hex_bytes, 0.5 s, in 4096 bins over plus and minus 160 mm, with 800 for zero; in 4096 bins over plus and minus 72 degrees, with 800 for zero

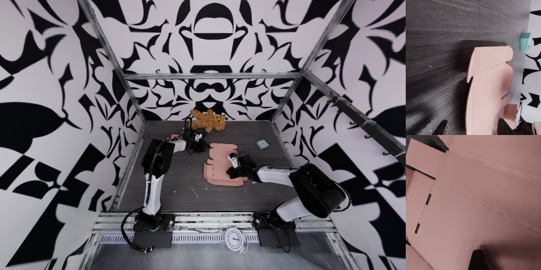R 168 786 315, -51 81 29, 84 41 35, 0. L 34 760 482, 81 56 15, 57 -82 -3, 48. Camera 802, 0 78 62, 100 0 0

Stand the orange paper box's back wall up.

7FD8017F97FC7FA801FFF7F88047FB80A7FB7F97D4
